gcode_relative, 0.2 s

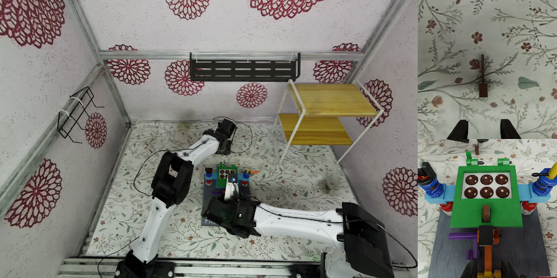R 237 10 131, 75 1 -66, -2 -100 -3, 25. L 508 38 68, 50 -6 -86, -10 -99 1, 28. Camera -74 76 833, 65 2 -76, 2 -100 -1

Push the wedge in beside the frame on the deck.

T1 G91 G1 X0.0 Y0.0 Z0.0 A0.0 B0.0 C0.0 S24.4
T2 G91 G1 X2.0 Y-1.4 Z-3.9 A0.1 B0.3 C0.2 S28.7
